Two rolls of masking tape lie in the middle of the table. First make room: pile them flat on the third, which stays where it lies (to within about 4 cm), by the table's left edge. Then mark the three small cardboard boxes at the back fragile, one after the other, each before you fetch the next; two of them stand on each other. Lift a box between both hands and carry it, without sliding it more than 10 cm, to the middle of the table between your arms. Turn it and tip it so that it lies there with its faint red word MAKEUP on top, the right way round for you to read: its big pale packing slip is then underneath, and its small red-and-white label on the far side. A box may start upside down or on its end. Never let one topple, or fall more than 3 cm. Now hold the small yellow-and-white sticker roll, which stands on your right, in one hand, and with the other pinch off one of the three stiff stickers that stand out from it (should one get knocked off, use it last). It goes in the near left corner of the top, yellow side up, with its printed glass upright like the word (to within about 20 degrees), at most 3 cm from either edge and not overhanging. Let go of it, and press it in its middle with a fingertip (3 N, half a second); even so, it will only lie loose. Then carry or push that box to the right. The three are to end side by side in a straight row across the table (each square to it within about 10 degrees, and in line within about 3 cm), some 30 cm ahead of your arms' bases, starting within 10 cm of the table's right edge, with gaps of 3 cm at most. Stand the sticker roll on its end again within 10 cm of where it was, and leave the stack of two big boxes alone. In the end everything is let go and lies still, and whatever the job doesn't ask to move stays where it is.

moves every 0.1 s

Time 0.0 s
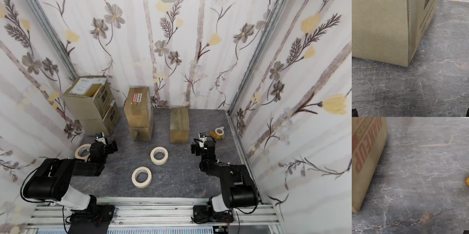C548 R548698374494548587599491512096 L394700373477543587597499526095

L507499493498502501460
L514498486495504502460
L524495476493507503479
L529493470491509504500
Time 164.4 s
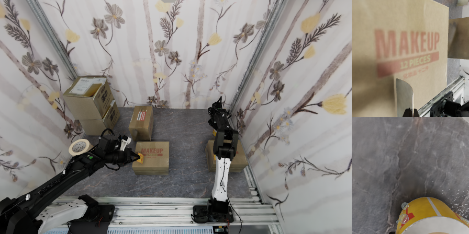C548 R584706410530592523562499422019 L458676334573562527565424499000

R502500498 L499501497
R501499498 L499500498
hold
hold
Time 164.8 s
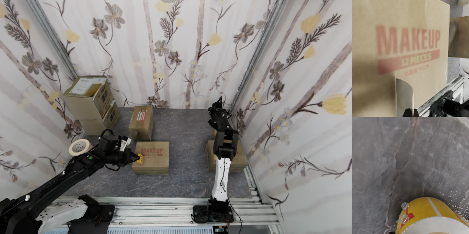C548 R585706410531592522562498421019 L458677334573563527565424500000

hold
hold
hold
hold
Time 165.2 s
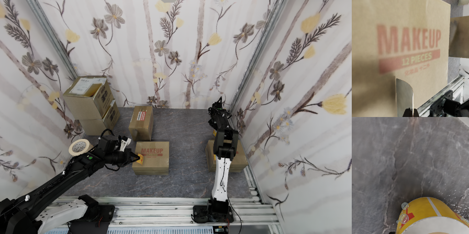C548 R585706409531592522562498421019 L458677334573563527565424500000

hold
R499499501500500500515 L500500500500500500520
R499499501501500500515 L500500500500500500520
R499499501501500500513 L500500500500500500514
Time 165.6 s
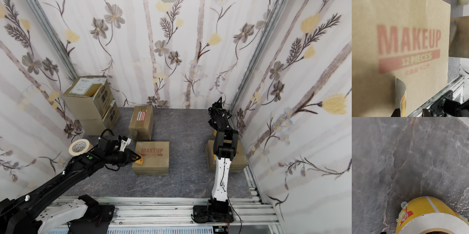C548 R585706409531593521562497421033 L458677334573563527565424500019

hold
hold
R499499501
R499494501 L496503500500500507500
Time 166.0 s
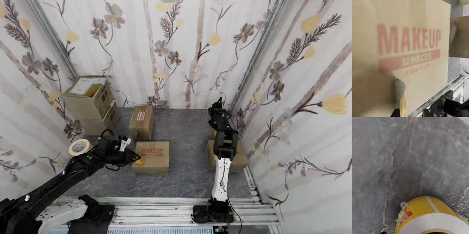C548 R585707409531593521562497421033 L458677334573563526565424501019

R499488500 L491507500500499513500
R498479500 L488509501500499521500
R497470499 L487509504501500525500
R497458499503500500500 L485510503501501526500
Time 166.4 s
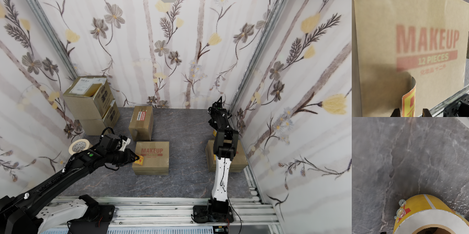C548 R584705409531593521562497421033 L455679334562574527577436502019

R497450499505500500500 L481513502501500525500
R497445498507500500500 L478511500501500520500
R497442498509500500500 L479507500501501515500
R498448499509500500500 L484503501501501510500
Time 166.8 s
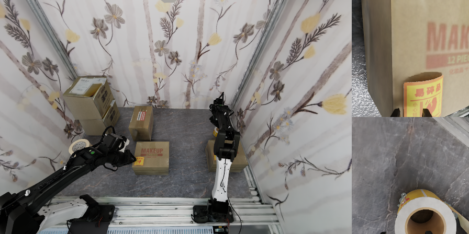C548 R584695408531592524562499421033 L450682333548584526586450503019

R498450500510500500500 L488491502502502509500
R498452501509500501500 L489481504502501508500
R498453501509500501500 L490474504502501509500
R497453501510500501500 L489475503501501509500
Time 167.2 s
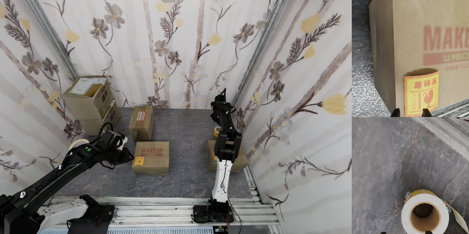C548 R584687409532590529561503421033 L448676333545585527588453501019

R496461499508500501500 L490487500500501509500
R496468499507499501500 L492497499499501507500
R497476499505499501500 L494502499499501506500
R497481500504499501500 L496501501499501504500
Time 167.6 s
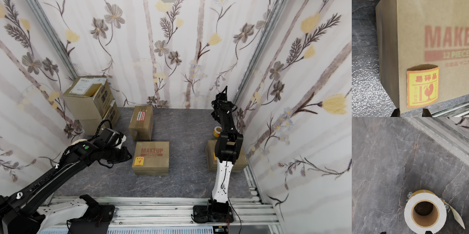C548 R584682408532589531561506421033 L446674333541587526590457501019

R497482500504499501500 L498500502500501504500
R497482500504499501500 L499499503501501503500
R497482500503499501500 L499498503
R497485500503499501500 L500498502
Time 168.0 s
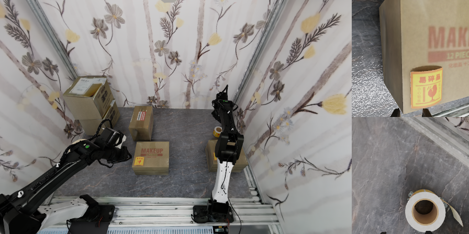C548 R584679408532589533561507421033 L445674333539588526591459501019

R498491501
hold
R499503500
R500504500
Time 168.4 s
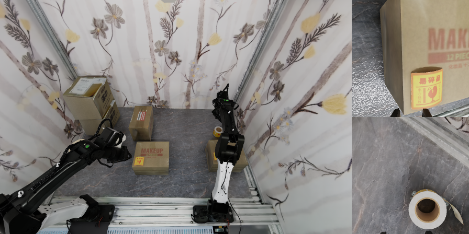C548 R584677408532588535562509422033 L445674334539588527592460501019

R500504500
R500504500
R500504500
R501504500
R501504500
R500504500
R500504500
R492504493498497501467 L502500500500503502480
R485502487498495502467 L503500500500506504480
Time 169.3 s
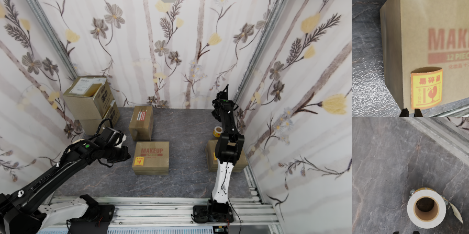C548 R583679407531589533562507422006 L445674334538589526592460500003

R474498479498491503487 L505500500500510506494
R466488477501488503500 L506500498500513508500
R470483485503489502500 L505501497500511507500
R470483486503488503500 L504501496500512508500
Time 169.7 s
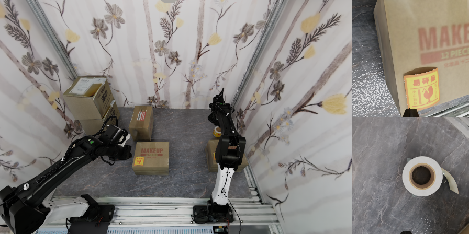C548 R574679398525592532569507428000 L448673334536591523593466490000

R469489484502487503500 L503502496500513508500
R466496476499486504500 L504502497500515509500
R462495474499485504500 L505502497501516510500
R461492476500484505500 L505502496501516510500
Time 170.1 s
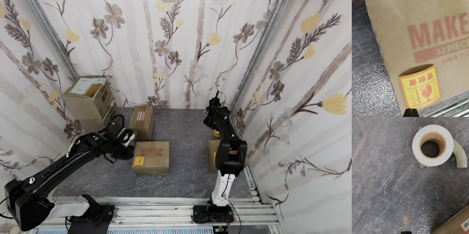C548 R565679390517593532577508437000 L450673334532593519593473477000

R462491476500484505500 L505502495500516510500
R462493475500484505500 L503502496500516511500
R462494474499484505500 L503502496500516511500
R462495473498484505500 L503503496500516511500
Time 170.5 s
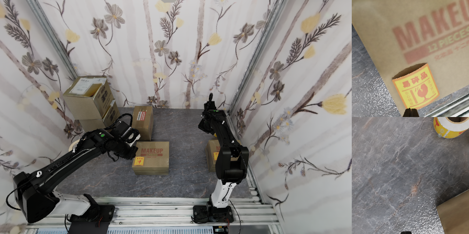C548 R553677382507594532585511449000 L452673334526595515591481462000

R462495472498484505500 L503503495500516511500
R462497469497485504500 L502503496500516511500
R463498467496485504500 L502502496499516511500
R463498467496485505500 L501502496499514510500
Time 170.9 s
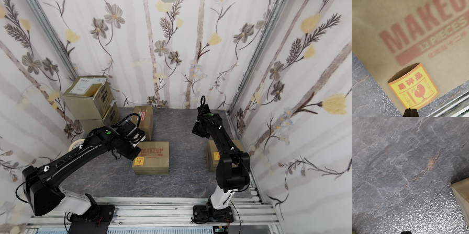C548 R542676373499595531592513462000 L454673335519597512585490448000

R464498467496485505500 L501503495499514510500
R464498467495485505500 L501504494499513510500
R463498466495484505500 L500505495499512509500
R463499466495485505500 L500507496499510508500
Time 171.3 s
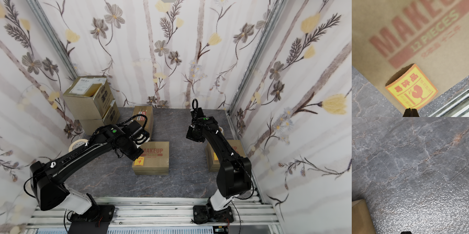C548 R530676364490596527596517476000 L456673334514598511578496438000

R464500464495485504500 L499508496499509507500
R464501465495485504500 L499512496499507506500
R464502465495485504500 L499515497499505505500
R466502467495486505500 L499517497499504504500
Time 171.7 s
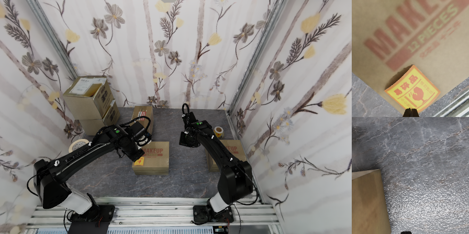C548 R519676355483596522598520490000 L456675334511599510574499433000

R466505468495487505500 L499520497499503503500
R465508469495488505500 L499521497499502503500
R472507476496490504500 L499517497
R475513484497493504500 L499514498
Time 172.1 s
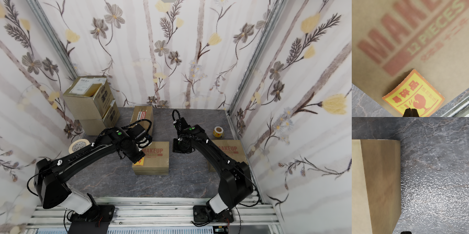C548 R509679346478596514597522502000 L456679334510599510573500432000

R478518492499495503500 L499512498
R481523496499497503500 L499513497
R483524501 L498514496
R487521505 L498519496
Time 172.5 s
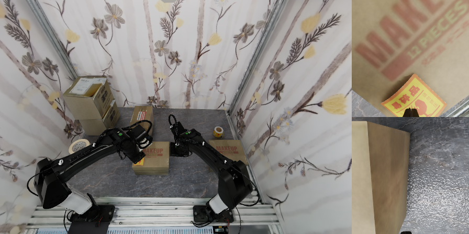C548 R505685344476596513597524506000 L456681334510599511573500432000

R489519506 L497522496
R491515503 L497525496
R492511502 L498526496
R494508500 L499520497
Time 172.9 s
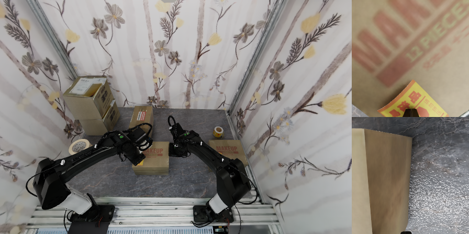C548 R504687345475596515597525505000 L456684334510599511573500432000

R495507500 L498521496
R496508499 L498521496497500502500
R496508498 L498521496497500503500
R496507498 L498521495496500503500
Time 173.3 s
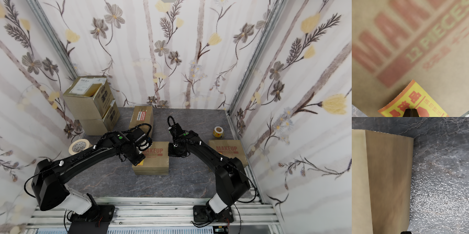C548 R503689345475596514597525505000 L456684334511599513573501432000

R498504498 L498521495496500503500
R499501499 L498521495496500503500
L498521495496500503500
L498514495496500503500
L498507496496500503500
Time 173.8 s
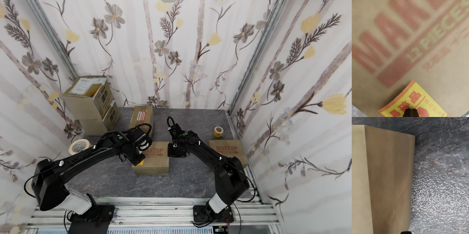C548 R503689345474596513597525505000 L456684334511599513573501432000

L498499496496500503500
L499492496496500503500
L497483496497500502500
L494479495
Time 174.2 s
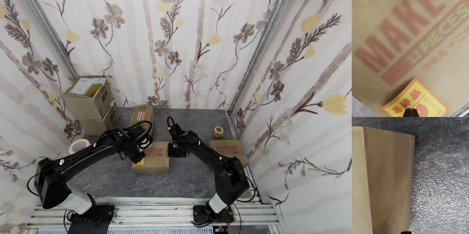C548 R503689345474596513597525505000 L457680335510599512573501432000

L492480493
L491486492497500502500
L490489492498501502500
L489492493
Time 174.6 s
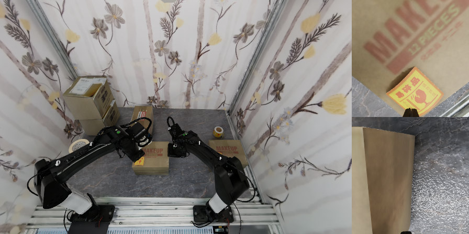C548 R503689345474596513597525505000 L456676334510599511572501431000

L489491494
L490488495500499500500
L490487496
L490486496501499498500
